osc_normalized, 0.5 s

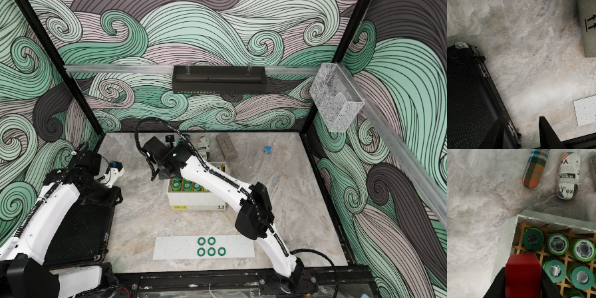R 348 96 205, 54 16 -83, 20 -98 -6, 29. L 252 304 160, 25 -8 -96, -26 -96 1, 34. Camera -117 -58 865, 65 -4 -76, -3 -100 2

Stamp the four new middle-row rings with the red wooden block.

[-0.009, -0.003, -0.005, -0.011, 0.016, 0.008, 0.61, 0.000, 0.000, 0.000, 0.000, 0.000, 0.000, 0.26]
